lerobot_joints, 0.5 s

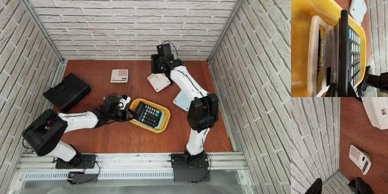R joints 20 107 97 -31 -3 102, 499 -110 239, 69 31 -65, -68 -2 -73, 50. L joints -40 90 35 17 31 -49, 231 -10 91, 17 -83 -53, -20 -56 80, 14. Camera -122 -48 911, 50 -2 -86, -1 -100 2
{"right_j1.pos": 20.4, "right_j2.pos": 106.8, "right_j3.pos": 97.3, "right_j4.pos": -30.7, "right_j5.pos": -3.0, "right_j6.pos": 102.3, "right_grip.pos": 54, "left_j1.pos": -40.0, "left_j2.pos": 90.0, "left_j3.pos": 34.7, "left_j4.pos": 16.7, "left_j5.pos": 31.4, "left_j6.pos": -49.2, "left_grip.pos": 15}

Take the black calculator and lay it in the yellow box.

{"right_j1.pos": 20.4, "right_j2.pos": 106.8, "right_j3.pos": 97.3, "right_j4.pos": -30.7, "right_j5.pos": -3.0, "right_j6.pos": 102.3, "right_grip.pos": 53, "left_j1.pos": -38.5, "left_j2.pos": 85.1, "left_j3.pos": 34.1, "left_j4.pos": 11.5, "left_j5.pos": 31.7, "left_j6.pos": -47.8, "left_grip.pos": 35}
